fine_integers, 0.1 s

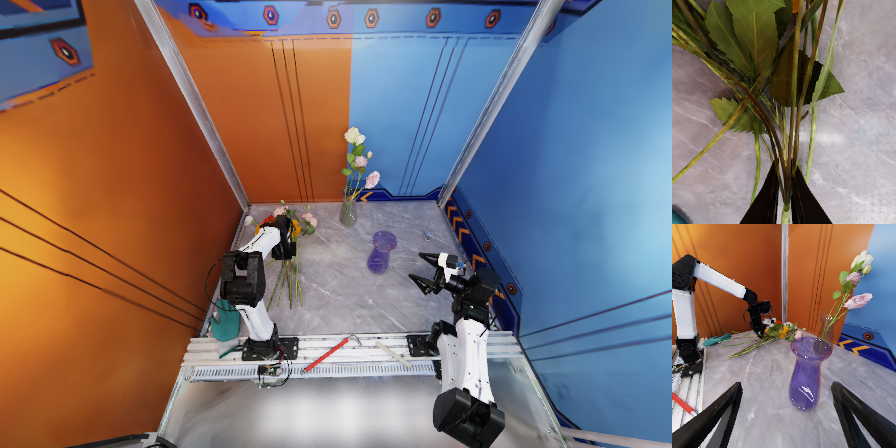R 198 -219 252, 57 82 -2, 82 -57 1, 93. L 354 275 59, 12 -1 -99, 8 -100 2, 12. Camera -133 59 878, 64 -1 -77, -2 -100 -1
19766,-21948,25205,-16621,-8731,-16333,9320,35356,27530,5872,31151,1194,1846,1163

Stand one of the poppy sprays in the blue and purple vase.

19755,-21939,25178,-16618,-8733,-16331,9320,35587,25509,6793,31057,5333,2028,0
